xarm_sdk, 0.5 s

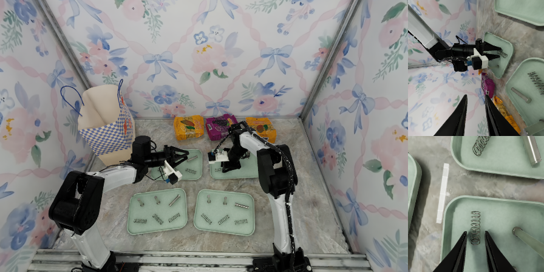R 414 -136 22, -6 41 -91, 99 10 -2, 31. L 399 34 159, 28 -93 -25, -2 25 -97, 30. Camera -103 -56 878, 64 1 -76, -3 -100 -3
right.set_servo_cartesian([413.7, -136.2, 21.6, -178.8, -24.5, 95.4])
right.set_gripper_position(281)
left.set_servo_cartesian([398.7, 34.1, 158.6, -104.2, 2.7, -163.9])
left.set_gripper_position(273)

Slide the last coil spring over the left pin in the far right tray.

right.set_servo_cartesian([413.8, -136.4, 24.6, -178.7, -24.5, 95.2])
right.set_gripper_position(0)
left.set_servo_cartesian([398.8, 34.1, 158.5, -104.3, 2.6, -163.9])
left.set_gripper_position(283)
